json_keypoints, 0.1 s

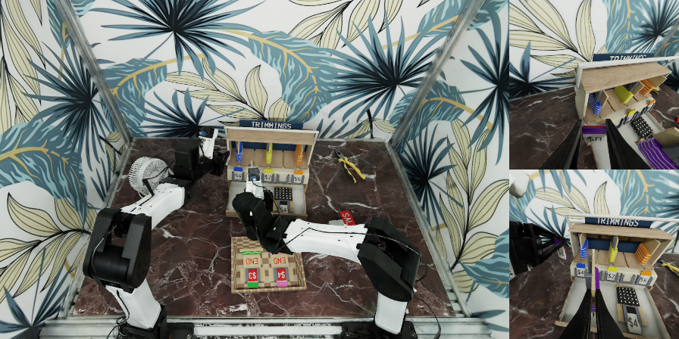R 375 44 189, 96 6 -26, 6 -100 3, 4. L 497 143 197, 81 -49 -34, -46 -87 17, 31. Camera -115 58 879, 62 -2 -78, -1 -100 2
{"right": {"points": [259.5, 36.9, 219.8, 374.5, 55.3, 188.7, 376.0, 31.7, 189.3]}, "left": {"points": [400.1, 201.6, 237.7, 485.1, 121.1, 201.6, 508.3, 165.2, 193.0]}}

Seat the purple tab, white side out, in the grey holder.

{"right": {"points": [274.9, 47.1, 209.8, 392.6, 52.7, 185.0, 391.8, 32.7, 185.1]}, "left": {"points": [398.8, 206.3, 223.5, 488.0, 134.5, 182.3, 504.6, 170.3, 175.3]}}
